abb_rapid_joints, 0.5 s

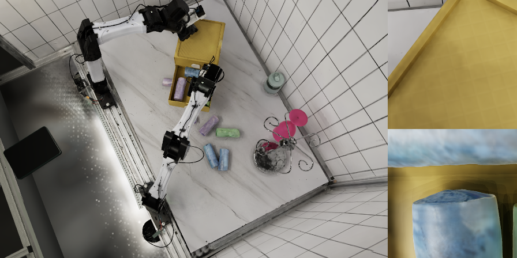R joints 36 145 147 -81 -18 -11, 387 52 113, -5 36 -93, 76 -60 -27, 47. L joints -5 101 93 -39 0 0, 487 264 236, 69 -6 -73, -9 -100 0, 0. Camera 163 -364 1391, 10 20 -97, 89 -45 0
T_ROB_R: MoveAbsJ [35.7,145.3,146.7,-81.1,-18.3,-11.0], vmax, fine, tool0;
T_ROB_R: g_MoveTo 46.8;
T_ROB_L: MoveAbsJ [-5.2,100.6,92.7,-38.6,-0.3,0.0], vmax, fine, tool0;
T_ROB_L: g_MoveTo 0.0;

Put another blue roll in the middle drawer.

T_ROB_R: MoveAbsJ [34.3,130.5,137.4,-73.3,-21.7,-12.3], vmax, fine, tool0;
T_ROB_R: g_MoveTo 47.0;
T_ROB_L: MoveAbsJ [-5.5,101.1,92.6,-40.1,-1.0,-0.3], vmax, fine, tool0;
